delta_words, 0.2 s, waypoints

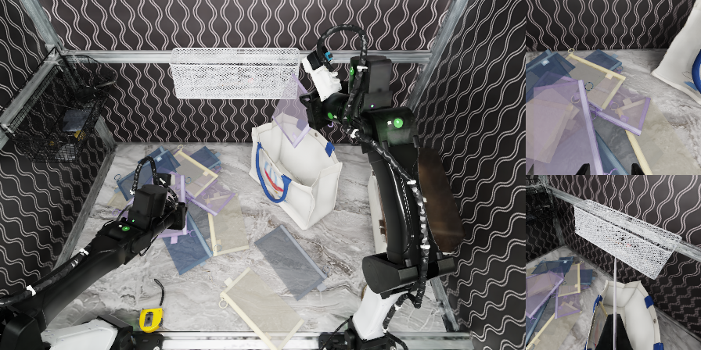R 97 411 555, -52 36 77, 80 -10 59, 2. L -242 725 466, 16 64 75, 99 -8 -15, 39. Camera 885, 0 78 63, 100 0 0

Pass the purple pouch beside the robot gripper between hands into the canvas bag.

R right 2 up 1 away 7 tipaway 1 tipright 1 close 2 L left 59 down 23 away 23 tipnear 10 ccw 6 tipright 1
